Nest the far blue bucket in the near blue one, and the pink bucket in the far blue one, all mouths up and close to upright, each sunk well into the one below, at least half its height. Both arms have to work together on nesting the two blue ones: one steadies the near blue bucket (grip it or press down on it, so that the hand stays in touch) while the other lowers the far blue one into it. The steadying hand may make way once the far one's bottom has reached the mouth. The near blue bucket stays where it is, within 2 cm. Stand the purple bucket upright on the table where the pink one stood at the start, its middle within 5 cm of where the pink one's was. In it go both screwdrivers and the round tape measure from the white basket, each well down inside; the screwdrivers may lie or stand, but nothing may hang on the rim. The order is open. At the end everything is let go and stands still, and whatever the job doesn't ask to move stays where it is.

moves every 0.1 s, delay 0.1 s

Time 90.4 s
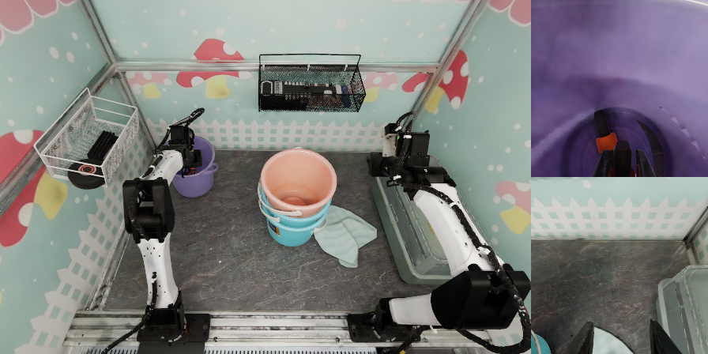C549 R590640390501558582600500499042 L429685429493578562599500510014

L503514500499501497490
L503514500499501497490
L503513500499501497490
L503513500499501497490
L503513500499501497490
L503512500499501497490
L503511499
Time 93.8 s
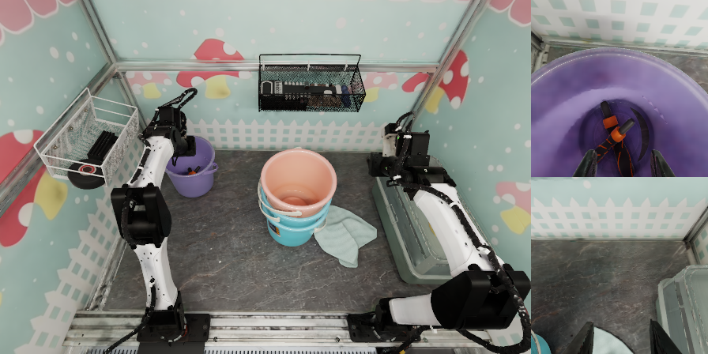C549 R590640390501558582600500499042 L429657420495577563600501507037

L493447452505510521500
L493458454504511524500
L492461457505512525500
L494461458505513525506
L495457459507514525506
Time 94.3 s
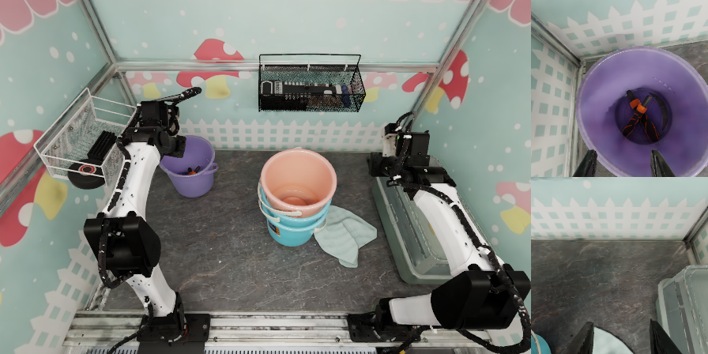C549 R590640390501558582600500499042 L426639401484570570595530493041

L495455460508514526506
L495457459508514526500
L495459460509514526505
L494461461509514525500
L492465462509514525506
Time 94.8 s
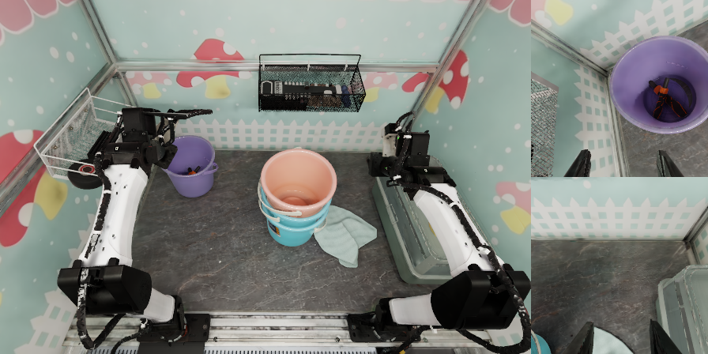C549 R590640390501558582600500499042 L424626385479559578582555481048

L490467463509514524500
L491475473507511518500
L490477474507512517500
L492479473507514518500
L494484477506512514500
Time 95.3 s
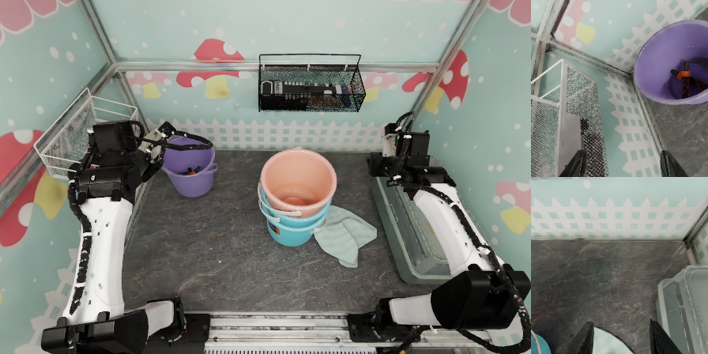C549 R590640390501558582600500499042 L419618372475548584562574476052

L495480473507514516506
L496478471508516517506
L496485475506514514500
L497485473507516516500
L497487472507518517500
